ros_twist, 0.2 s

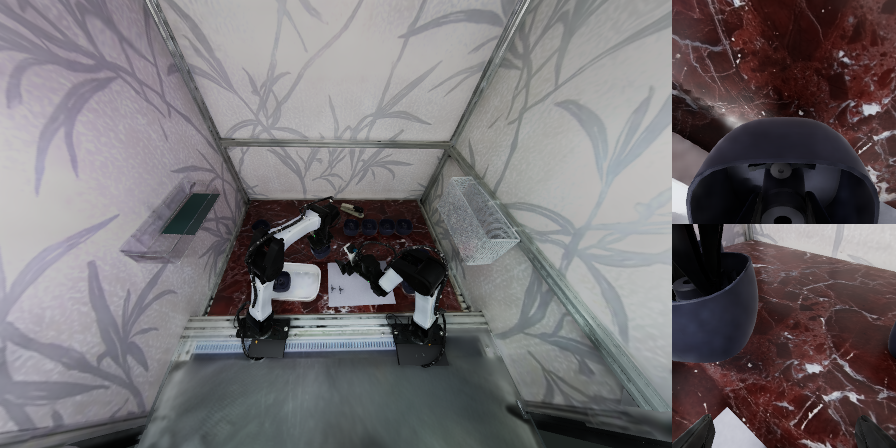R 312 -7 69, 69 66 -30, 69 -72 -1, 80. L 329 102 115, 7 5 -100, 60 -80 0, 25. Camera -140 32 867, 63 0 -78, 3 -100 2

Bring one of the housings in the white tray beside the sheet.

right_twist: {linear: {x: -0.036, y: 0.077, z: 0.007}, angular: {x: 0.02, y: -0.02, z: 0.20}}
right_gripper: {position: 0.079}
left_twist: {linear: {x: 0.071, y: -0.025, z: -0.152}, angular: {x: -0.01, y: -0.01, z: 0.24}}
left_gripper: {position: 0.018}
